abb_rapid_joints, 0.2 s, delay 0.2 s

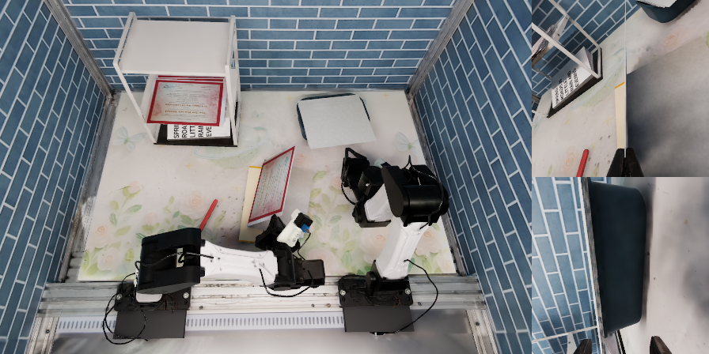R joints 2 114 24 76 -5 89, 419 -278 66, 96 12 -25, -25 -2 -97, 41. L joints -87 111 70 -46 -70 -48, 178 -29 133, 94 3 -34, -18 -79 -59, 2. Camera -123 17 963, 46 -3 -89, -2 -100 2
T_ROB_R: MoveAbsJ [2.4,114.1,23.7,75.6,-5.2,89.3], vmax, fine, tool0;
T_ROB_R: g_MoveTo 40.6;
T_ROB_L: MoveAbsJ [-86.6,110.5,69.6,-45.6,-70.0,-47.6], vmax, fine, tool0;
T_ROB_L: g_MoveTo 1.8;

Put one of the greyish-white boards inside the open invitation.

T_ROB_R: MoveAbsJ [3.4,119.7,28.6,81.7,-4.5,89.5], vmax, fine, tool0;
T_ROB_L: g_MoveTo 0.0;
